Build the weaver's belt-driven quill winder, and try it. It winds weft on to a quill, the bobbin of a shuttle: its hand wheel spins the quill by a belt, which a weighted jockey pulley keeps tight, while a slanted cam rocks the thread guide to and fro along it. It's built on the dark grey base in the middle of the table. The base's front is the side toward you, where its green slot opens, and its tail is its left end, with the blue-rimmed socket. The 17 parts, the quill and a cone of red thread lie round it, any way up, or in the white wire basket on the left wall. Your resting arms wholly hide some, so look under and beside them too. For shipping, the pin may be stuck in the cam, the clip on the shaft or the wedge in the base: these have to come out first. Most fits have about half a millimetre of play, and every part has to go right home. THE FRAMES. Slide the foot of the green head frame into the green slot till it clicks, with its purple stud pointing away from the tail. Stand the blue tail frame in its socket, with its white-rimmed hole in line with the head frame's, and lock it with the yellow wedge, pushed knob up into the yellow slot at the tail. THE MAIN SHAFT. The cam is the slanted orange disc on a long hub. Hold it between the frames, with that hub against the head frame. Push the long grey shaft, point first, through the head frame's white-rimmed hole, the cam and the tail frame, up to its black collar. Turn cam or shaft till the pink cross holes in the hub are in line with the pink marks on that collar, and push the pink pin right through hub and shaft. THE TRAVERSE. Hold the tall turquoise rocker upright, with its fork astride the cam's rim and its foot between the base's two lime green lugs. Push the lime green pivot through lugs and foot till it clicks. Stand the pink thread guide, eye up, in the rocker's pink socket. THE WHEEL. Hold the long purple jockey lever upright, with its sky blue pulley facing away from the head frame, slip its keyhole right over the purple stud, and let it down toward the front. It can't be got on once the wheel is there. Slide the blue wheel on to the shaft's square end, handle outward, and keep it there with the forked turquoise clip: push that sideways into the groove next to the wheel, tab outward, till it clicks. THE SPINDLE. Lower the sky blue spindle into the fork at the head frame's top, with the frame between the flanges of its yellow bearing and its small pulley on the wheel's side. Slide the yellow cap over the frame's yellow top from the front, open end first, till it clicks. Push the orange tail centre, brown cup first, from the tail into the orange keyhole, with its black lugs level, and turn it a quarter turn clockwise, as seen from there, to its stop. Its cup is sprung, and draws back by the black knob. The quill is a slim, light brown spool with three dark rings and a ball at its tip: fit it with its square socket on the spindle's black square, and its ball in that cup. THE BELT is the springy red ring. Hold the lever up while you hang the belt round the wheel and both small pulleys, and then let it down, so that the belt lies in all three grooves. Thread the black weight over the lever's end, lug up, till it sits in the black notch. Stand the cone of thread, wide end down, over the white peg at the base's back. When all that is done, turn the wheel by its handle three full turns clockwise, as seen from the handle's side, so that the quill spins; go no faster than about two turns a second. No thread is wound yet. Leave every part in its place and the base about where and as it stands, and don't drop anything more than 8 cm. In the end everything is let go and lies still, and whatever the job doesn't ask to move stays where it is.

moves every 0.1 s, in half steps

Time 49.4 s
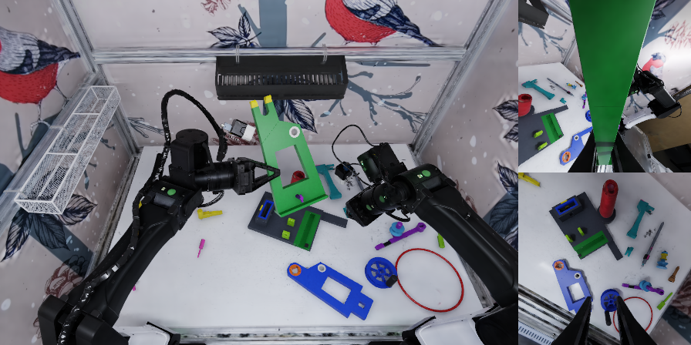C550 R561663354482593533581495558034 L510621352596517524529438427016

R455636441448466537500
R451614439450470541500
R454596440454476543500
R460566448465482540500 L500500507504490502490
R467546454472486536500 L501496512508480504490
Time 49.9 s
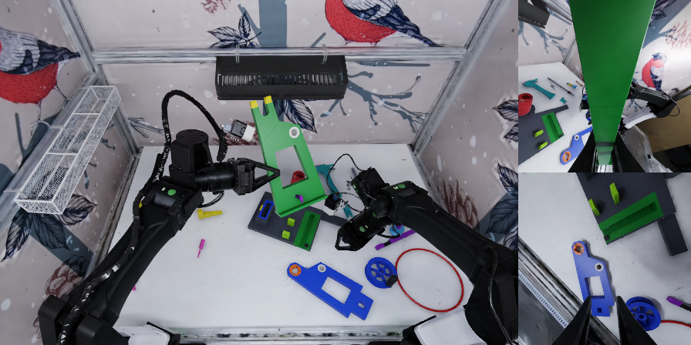C550 R555686343463593500571528565034 L510622353595518525531438428016

R474524469482490526500 L495492524516462505490
R483510481489494519500 L490480530523448507490
R490502487493496513500 L477474535529432508490
R495502486493498510500 L466472541532422508490
R497504487493498508500 L456494539530416512490
